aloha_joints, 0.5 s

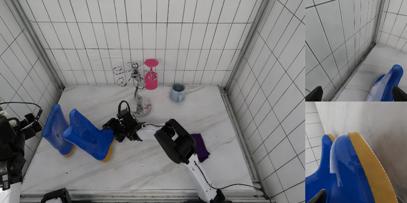R joints 47 134 88 11 -21 81, 368 179 51, 25 80 -55, -25 -49 -83, 75. L joints 17 39 64 -46 -16 -6, 205 418 373, 77 54 -34, 57 -82 0, 92. Camera -136 -57 886, 65 0 -76, 0 -100 0
[0.300, 0.675, 1.121, -0.805, -0.281, -0.111, 0.99, 0.823, 2.336, 1.532, 0.185, -0.368, 1.405, 0.81]

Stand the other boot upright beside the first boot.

[0.300, 0.675, 1.121, -0.805, -0.281, -0.111, 1.00, 0.826, 2.382, 1.567, 0.388, -0.416, 1.467, 0.36]
